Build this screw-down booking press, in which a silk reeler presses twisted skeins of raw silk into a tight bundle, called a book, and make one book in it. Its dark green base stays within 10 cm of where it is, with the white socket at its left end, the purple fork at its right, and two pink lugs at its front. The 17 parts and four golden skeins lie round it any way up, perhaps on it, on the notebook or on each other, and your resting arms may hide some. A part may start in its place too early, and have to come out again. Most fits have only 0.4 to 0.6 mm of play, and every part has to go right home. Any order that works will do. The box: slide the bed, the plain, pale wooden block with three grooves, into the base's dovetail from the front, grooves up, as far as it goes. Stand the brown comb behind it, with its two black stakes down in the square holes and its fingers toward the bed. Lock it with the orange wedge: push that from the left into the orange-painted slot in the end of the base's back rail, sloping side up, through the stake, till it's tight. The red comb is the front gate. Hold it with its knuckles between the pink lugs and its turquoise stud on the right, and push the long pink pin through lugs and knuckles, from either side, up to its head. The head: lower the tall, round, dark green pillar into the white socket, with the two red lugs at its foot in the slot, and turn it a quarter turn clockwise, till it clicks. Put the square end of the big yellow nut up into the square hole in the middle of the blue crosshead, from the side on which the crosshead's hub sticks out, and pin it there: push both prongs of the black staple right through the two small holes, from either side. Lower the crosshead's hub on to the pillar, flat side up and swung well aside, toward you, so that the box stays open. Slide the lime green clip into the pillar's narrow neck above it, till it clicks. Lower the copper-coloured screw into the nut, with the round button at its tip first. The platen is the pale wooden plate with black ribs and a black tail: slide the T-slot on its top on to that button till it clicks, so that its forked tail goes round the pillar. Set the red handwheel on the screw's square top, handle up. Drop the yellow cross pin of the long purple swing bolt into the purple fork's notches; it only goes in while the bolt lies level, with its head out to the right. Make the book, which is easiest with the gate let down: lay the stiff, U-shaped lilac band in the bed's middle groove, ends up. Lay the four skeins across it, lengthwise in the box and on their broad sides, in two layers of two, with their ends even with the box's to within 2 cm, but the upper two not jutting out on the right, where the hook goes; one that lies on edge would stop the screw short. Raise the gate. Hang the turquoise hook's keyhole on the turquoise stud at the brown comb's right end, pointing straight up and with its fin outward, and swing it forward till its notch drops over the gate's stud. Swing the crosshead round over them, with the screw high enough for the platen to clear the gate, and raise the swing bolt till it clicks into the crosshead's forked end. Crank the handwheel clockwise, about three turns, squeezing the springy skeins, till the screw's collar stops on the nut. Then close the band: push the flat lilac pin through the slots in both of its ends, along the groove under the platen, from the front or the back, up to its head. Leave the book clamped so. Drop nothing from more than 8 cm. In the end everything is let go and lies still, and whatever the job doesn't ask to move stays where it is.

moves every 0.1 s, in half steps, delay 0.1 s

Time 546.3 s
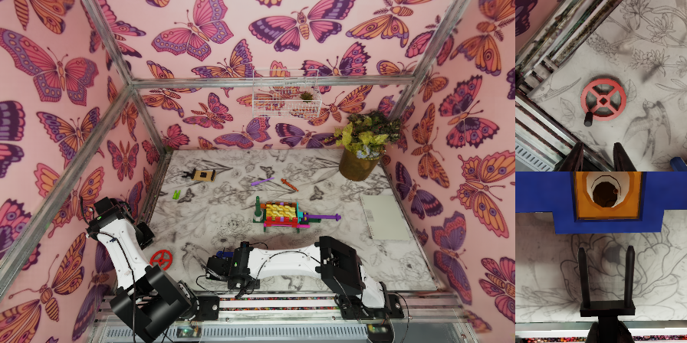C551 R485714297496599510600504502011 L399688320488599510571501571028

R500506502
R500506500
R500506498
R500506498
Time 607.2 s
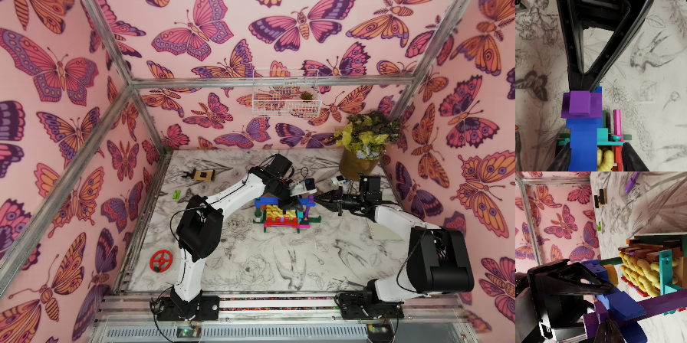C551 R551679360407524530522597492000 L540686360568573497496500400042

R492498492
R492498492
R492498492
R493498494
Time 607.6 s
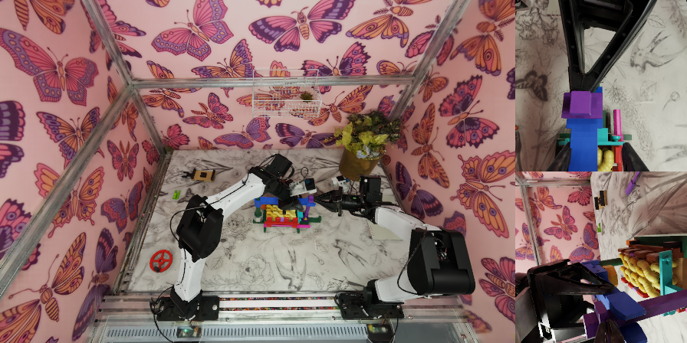C551 R551679360408524531523597493000 L540686360568573497496500400042

R493498494
R493498494
R493498494
R513494491 L488488505500500500488
R531490485 L475476510500500500488
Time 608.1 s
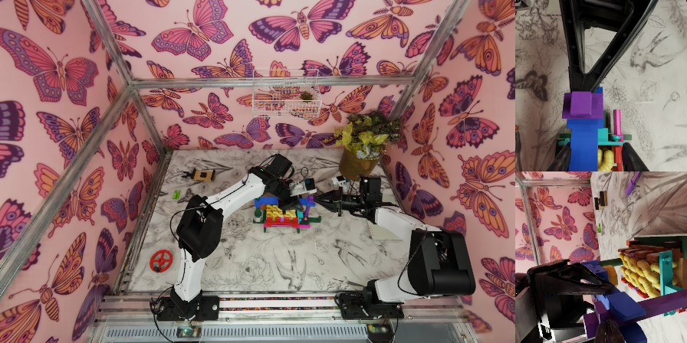C551 R551679360408524531523597493000 L540686360568573498496500400040

R551484478507496498500 L454458511500500502493
R568478478514498493500 L435440510500498502500
R557478479525498490500 L416440512499488504500
R534484474532494488500 L408442512499482504500
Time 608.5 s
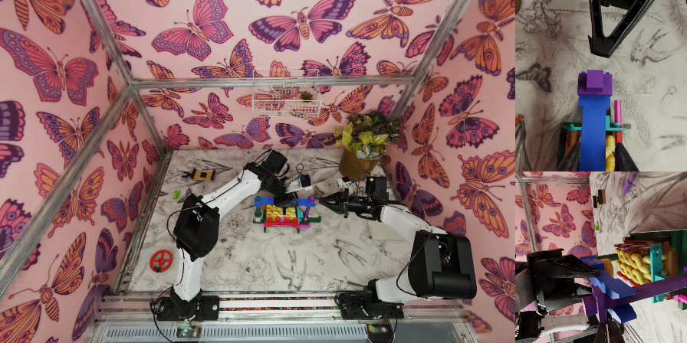C551 R557678357408525531525597496000 L534683361567574497498497400031

R517492473530492489500 L416452514500480502500
R512496476532492488500 L419460516501478502500
R514502477530492489500 L423460519501476502500
R514506477528494487500 L422460521503474503500
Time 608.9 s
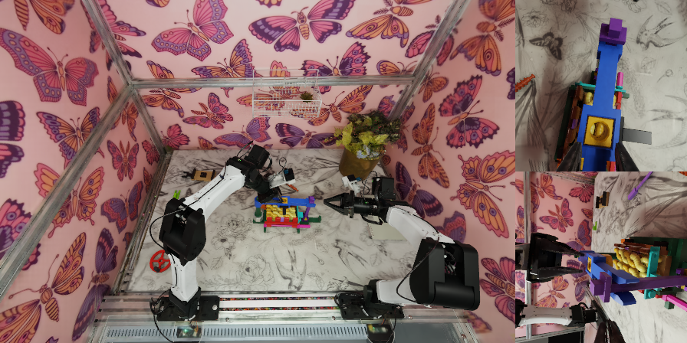C551 R559676354409526532531594514000 L518680363563578501511492401031

R514506479530494487500 L421456525504472501500
R516506479530496487500 L419456525504470501500
R517506482531496485500 L421458525504470501500
R519506484531498485500 L419460525503470503500
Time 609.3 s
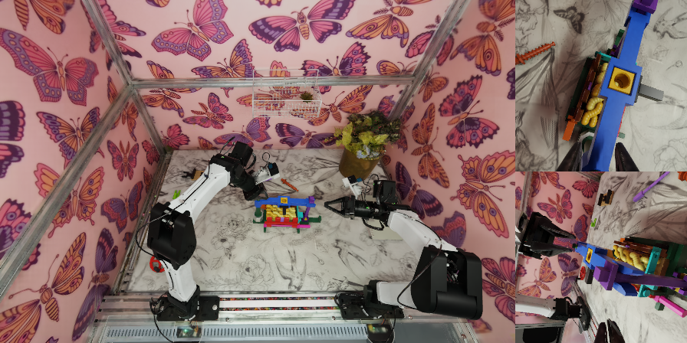C551 R559676351409526531536588531000 L504677366558581507527489404031

R519508484531498483500 L419460525503470503500
R519510484529498485500 L419462525503472505500
R518510486529498483500 L417462524505472505500
R518512486529500483500 L417460526505472505500
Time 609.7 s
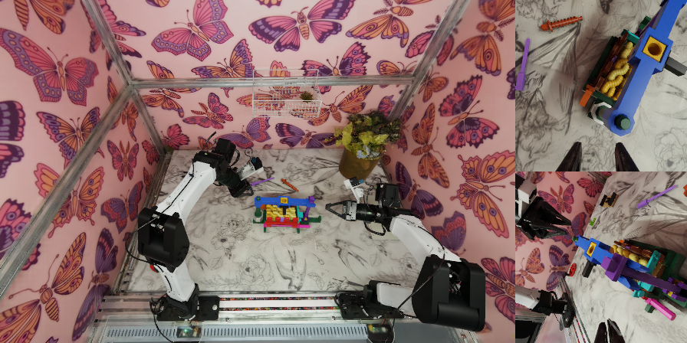C551 R559676348409526533540579547000 L490676369552584513543487411031

R519514484529500483500 L418454529507472504500
R519512484529500483500 L420454531509470504500
R519510488531500483500 L419456533509470504500
R519510490529500483500 L420460531511472507500
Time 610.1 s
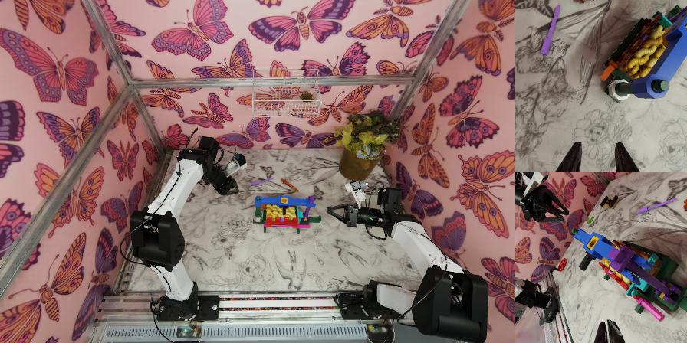C551 R560677345410527535543567560000 L475676372546587517558485420031

R519510488529500483500 L419468533511472507500
R519510490532498481500 L417476532511472507500
R518512488531498483500 L419482535511472507500
R518512486529498483500 L419492535508472508500
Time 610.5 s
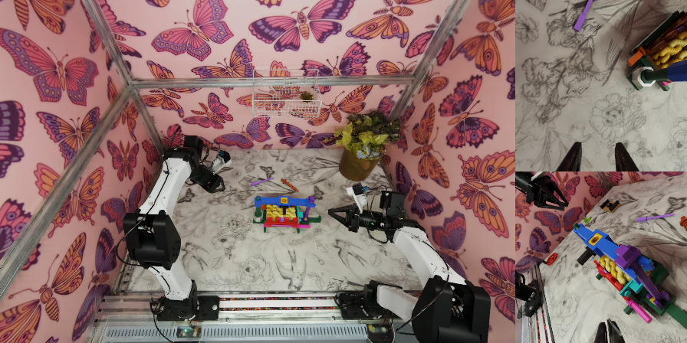C551 R561677343411527537546552572000 L461676374538590521571486431031

R516512486529500483500 L419502535508472508500
R516510486529500483500 L421512535506472508500
R516512486529500483500 L418522537504472509500
R518512488529500483500 L418530539504472509500
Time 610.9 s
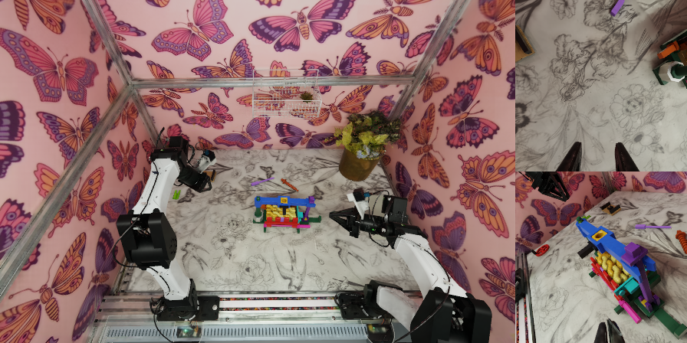C551 R562677340412527539547536581000 L447678376531592524582488444031

R518512488529500485500 L419534543504474509500
R518510488527498484500 L416534545506474510500
R518510488527498484500 L416532547505474512500
R516510487526498486500 L416532547505472512500
